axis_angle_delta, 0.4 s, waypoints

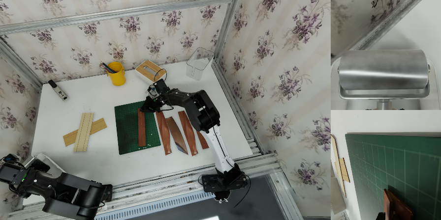R 416 60 20, -2 82 -58, 2 -58 -82, 6. L 120 531 82, 42 51 -75, 78 -63 0, 22. Camera -96 -36 877, 50 -3 -86, -9 -100 -1

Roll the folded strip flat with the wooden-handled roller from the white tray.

right position: -0.2 -0.4 0.0; rotation: -0.80 0.37 -0.47 2.1
left position: 4.2 -3.0 6.7; rotation: -0.38 0.48 -0.79 6.1; gripper: 0.0
